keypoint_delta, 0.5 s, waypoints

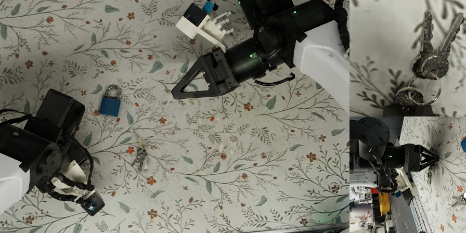R 29 592 140, -87 32 -37, 24 94 25, 20. L -190 746 29, -2 100 -2, -74 -3 -67, 46. Camera 760, 3 99 16, 100 -3 0

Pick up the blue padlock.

R500500500500500500500500500 L500478503500501498506500506
